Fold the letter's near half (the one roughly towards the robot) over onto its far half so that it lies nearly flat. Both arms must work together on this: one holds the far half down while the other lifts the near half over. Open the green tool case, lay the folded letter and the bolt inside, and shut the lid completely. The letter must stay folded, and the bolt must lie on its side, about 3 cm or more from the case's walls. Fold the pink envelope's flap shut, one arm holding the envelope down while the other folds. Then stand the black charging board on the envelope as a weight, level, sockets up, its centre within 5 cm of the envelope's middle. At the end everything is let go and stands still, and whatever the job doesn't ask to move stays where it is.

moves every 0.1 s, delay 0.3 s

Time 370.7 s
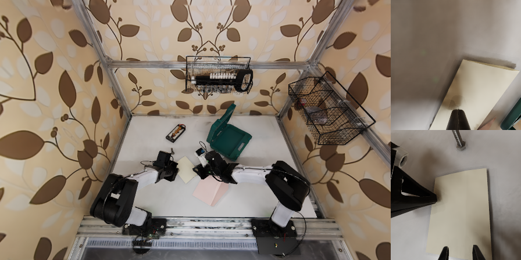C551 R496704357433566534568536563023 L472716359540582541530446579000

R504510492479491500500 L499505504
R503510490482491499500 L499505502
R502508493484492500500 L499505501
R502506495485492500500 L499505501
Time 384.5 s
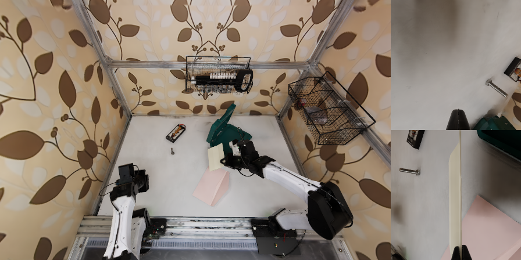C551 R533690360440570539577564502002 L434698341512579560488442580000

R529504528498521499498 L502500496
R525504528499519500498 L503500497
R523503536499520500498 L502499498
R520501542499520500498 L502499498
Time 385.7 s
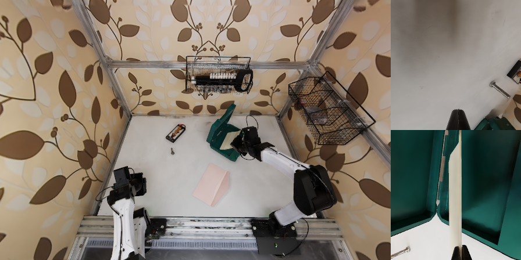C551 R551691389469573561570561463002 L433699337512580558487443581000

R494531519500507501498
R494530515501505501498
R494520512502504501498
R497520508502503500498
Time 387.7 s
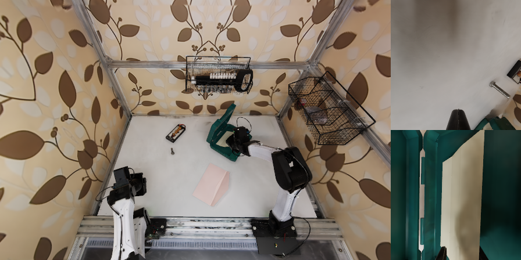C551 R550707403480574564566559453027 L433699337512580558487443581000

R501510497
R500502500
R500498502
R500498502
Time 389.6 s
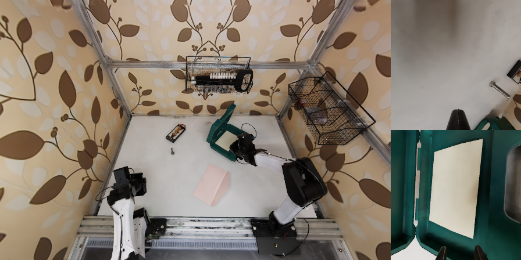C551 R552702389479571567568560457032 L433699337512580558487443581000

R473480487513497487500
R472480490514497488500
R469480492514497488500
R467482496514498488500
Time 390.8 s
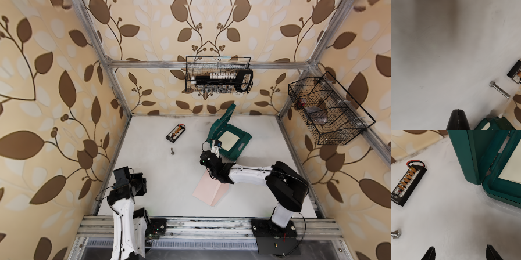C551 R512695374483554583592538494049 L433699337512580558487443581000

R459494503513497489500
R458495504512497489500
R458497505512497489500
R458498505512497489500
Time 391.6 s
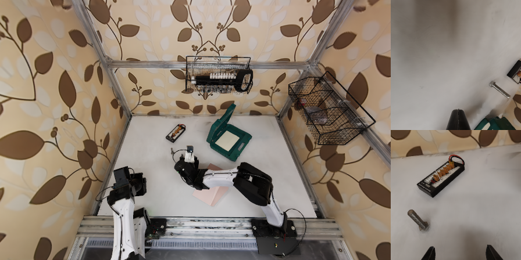C551 R483698373483539591598515511049 L433699337512580558487443581000

R476499507507499495500
R477501504506498495500
R481501502505498496500
R486498503504499497500
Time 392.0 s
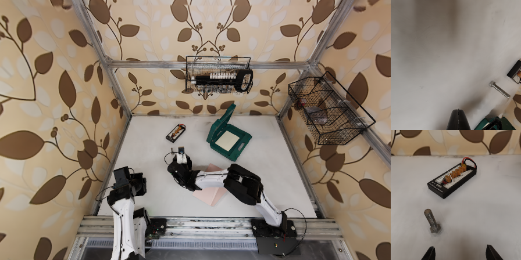C551 R474700375483534593599507515049 L433699337512580558487443581000

R488496503503500498500
R489496503503500498500
R489498503503499498500
R489501502502499498500
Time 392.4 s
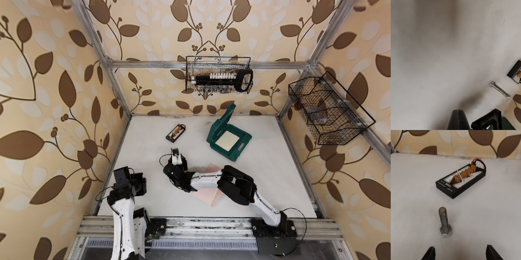C551 R469702375483531593598502518049 L433699337512580558487443581000

R489501502502499498500
R491499502
R494497501
R496497501
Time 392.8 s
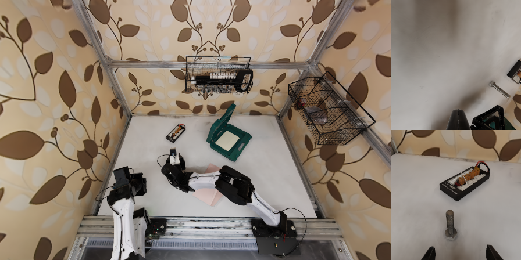C551 R466702376482530594598500519049 L433699337512580558487443581000

R497497501
R497498500
R499499500
hold
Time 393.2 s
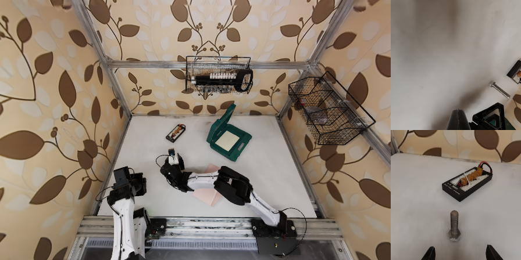C551 R465702376482529594598499519049 L433699337512580558487443581000

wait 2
R499502503500500500495
R498504506500500500495
R495508514
R494512521
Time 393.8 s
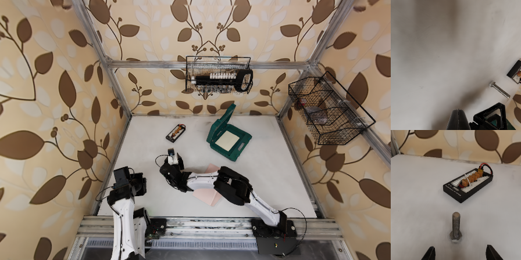C551 R464702376482529594598499519048 L433699337512580558487443581000

R493514526
R495515530
R495513529
R494511526
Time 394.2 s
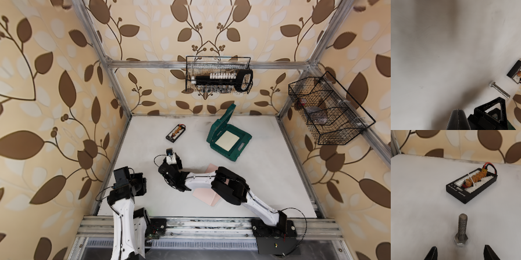C551 R462704379483528594598498519045 L433699337512580558487443581000

R494509519
R495508514499497499500
R497507508498497499500
R498505504498498499500
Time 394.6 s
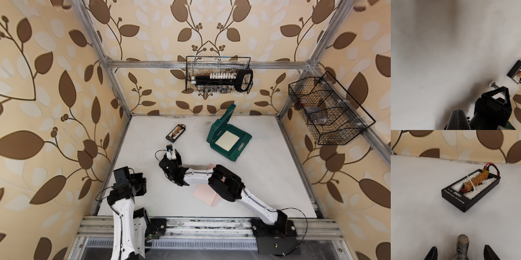C551 R460708387484527595599499517045 L433699337512580558487443581000

R499504503498498499460
R499503503498498499460
R500505502498498499476
R500505502498498499489
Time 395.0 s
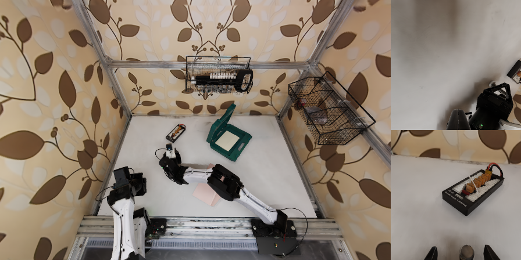C551 R460709390484527595599499517034 L433699337512580558487443581000

R500505502498498499489
R500505502498498499489
R501505501
R501505500
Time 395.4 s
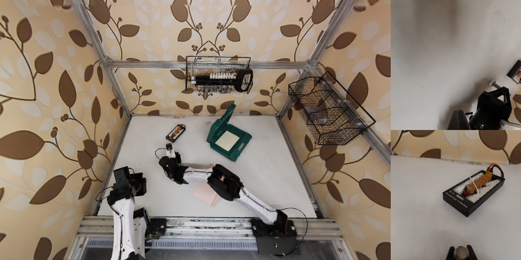C551 R459709390483527595598499518011 L433699337512580558487443581000

R501497499
R502490499
R502474499
R502458499
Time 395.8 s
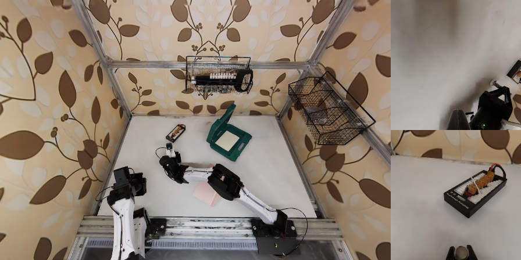C551 R459709390482527595598500519011 L433699337512580558487443581000

R502453499
R500446500
R499447501503501505490
R498448502505502507490
R498451502506502508490
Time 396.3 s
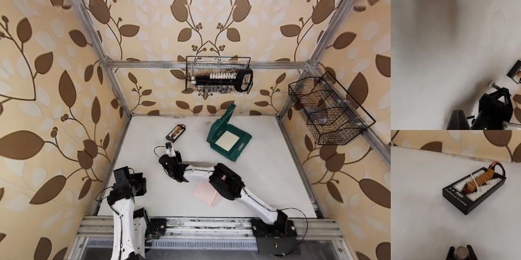C551 R460709390483533593598494520011 L433699337512580558487443581000

R497452503506502509490
R497452503506502509490
R497452503506502509490
R497454503506502509490
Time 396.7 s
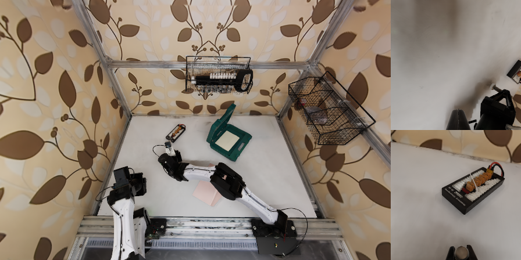C551 R460707389483535592597491521011 L433699337512580558487443581000

R498463502505502508490
R500479502503502505490
R501496500
R501508499
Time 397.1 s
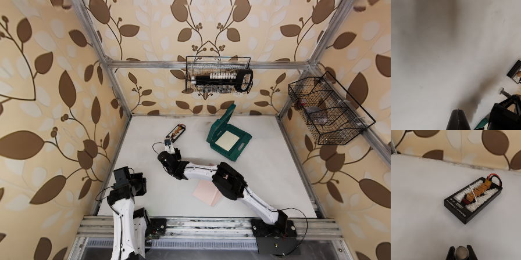C551 R459699390482531593598496521011 L433699337512580558487443581000

R501511499
R500511499
R500511499
R500511499
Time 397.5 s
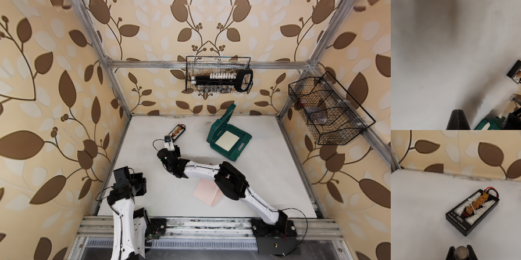C551 R459693391482528594598499519011 L433699337512580558487443581000

R500511500
R501511500
R500510500
R500510499
R500510499
R500509499
R501507500
R501503500
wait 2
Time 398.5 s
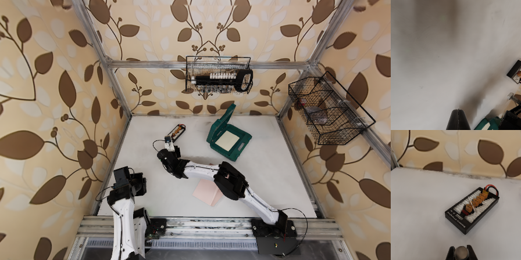C551 R459694391482528594598499519011 L433699337512580558487443581000

hold
R508501496499501501490
R516502494497501502490
R529499489495503506490
R535481488495504511490
R536461490496505517490
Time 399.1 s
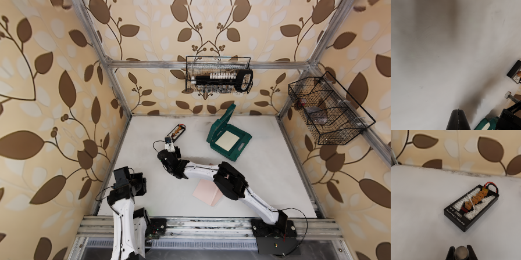C551 R461698390483530594598497518011 L433699337512580558487443581000

R535453494496506521490
R537460494495506522490
R540473493492506520490
R529481494494504515490
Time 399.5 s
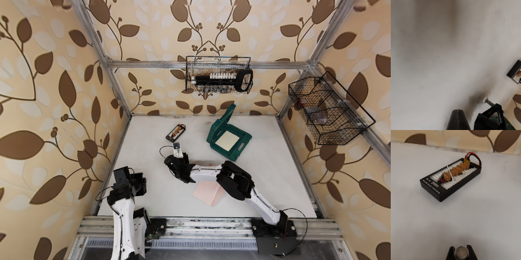C551 R473705385488539591599498514011 L433699337512580558487443581000

R528484496493504515490
R531484496492505516490
R540485495490505516490
R543482498489507518490
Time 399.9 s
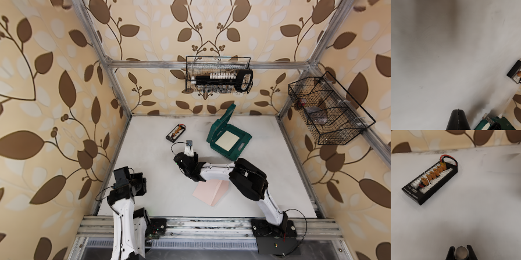C551 R486701383489544589599512506011 L433699337512580558487443581000

R542482500488507519490
R537485500489506518490
R537489500488505517490
R537492501487505517490
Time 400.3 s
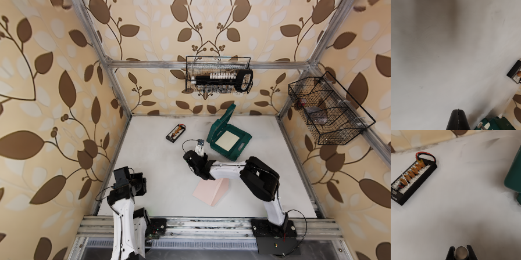C551 R500701382490552585597524497011 L433699337512580558487443581000

R532492501488504516490
R532491504488505516490
R532491504487505517490
R528492503488503515490
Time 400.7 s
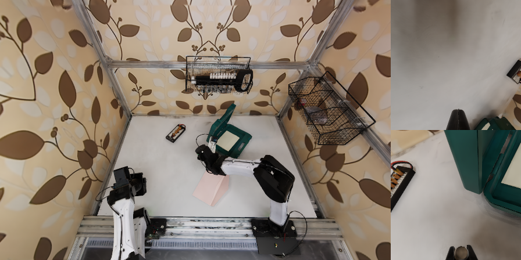C551 R513700384490560579592536484011 L433699337512580558487443581000

R531492505487504516490
R530493506487504517490
R524493504488503515490
R525492508488503516490
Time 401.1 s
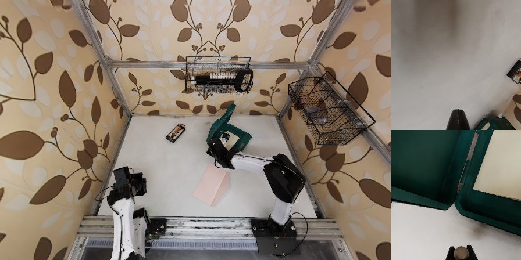C551 R526701387488568572585545471011 L433699337512580558487443581000

R524490511488503517490
R517486511490502516490
R517483519491503517490
R515486523489503517490
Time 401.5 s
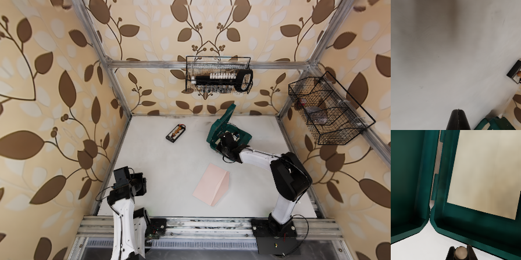C551 R537704391485577563576549457011 L433699337512580558487443581000

R510491520490502515490
R512497523487502515490
R511501523486503515490
R508499524487502514490
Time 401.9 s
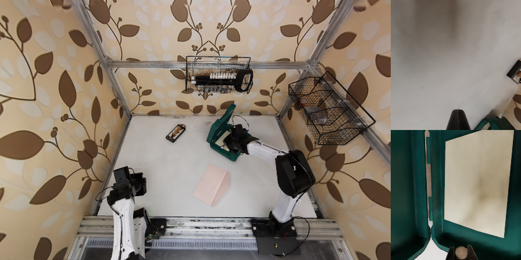C551 R546701398479579557564555447011 L433699337512580558487443581000

R509502526487503514490
R506505523487502514490
R502505516490501512490
R498512506492499509490
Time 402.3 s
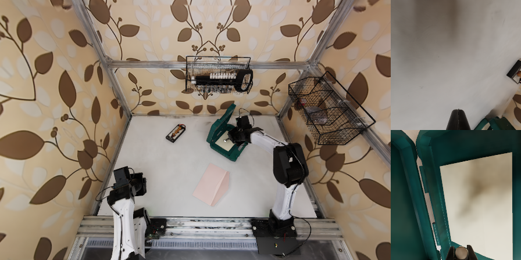C551 R552702408473583549553555436011 L433699337512580558487443581000

R495514499495498506490
R494514500497498505490
R494509502499498504490
R494506503501498504490
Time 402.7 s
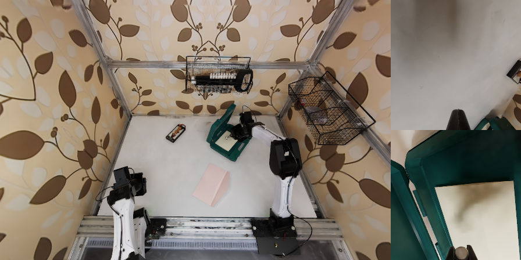C551 R556707414468585543546553429011 L433699337512580558487443581000

R494505503502498504490
R495506502501498503490
R495509500500498503490
R496510499500498503490
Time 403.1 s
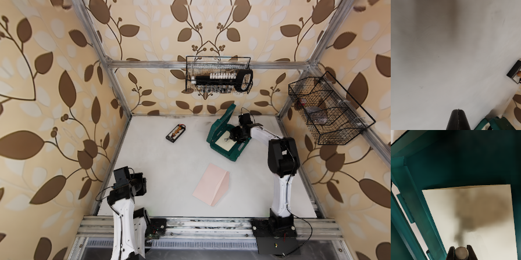C551 R555711414467585541545552428011 L433699337512580558487443581000

R496507499500498503490
R496506499500498503490
R496505500501498503490
R496504499500498503490
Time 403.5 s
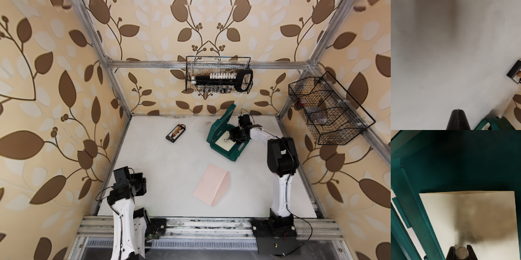C551 R555714415467585541545552428011 L433699337512580558487443581000

R496503499500498503490
R496501499500498502490
R497501499
R497501498
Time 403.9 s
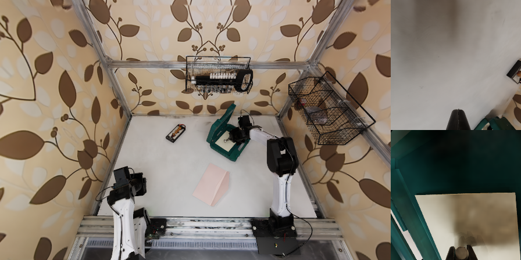C551 R555715415466585541545553428011 L433699337512580558487443581000

R497501498
R497501498
R498501499
hold
hold
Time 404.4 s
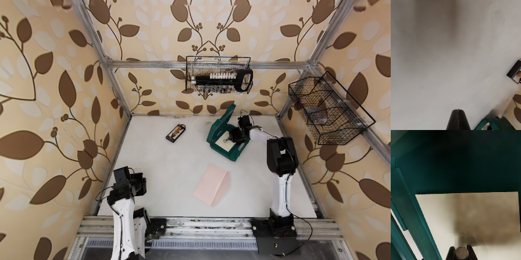C551 R554715415465584541545553428011 L433699337512580558487443581000

hold
hold
hold
R501500500500500500515
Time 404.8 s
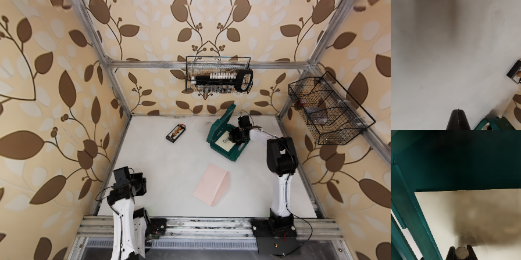C551 R554715415464584541545554428011 L433699337512580558487443581000

R501500500500500500515
R501500500500500500513
hold
hold
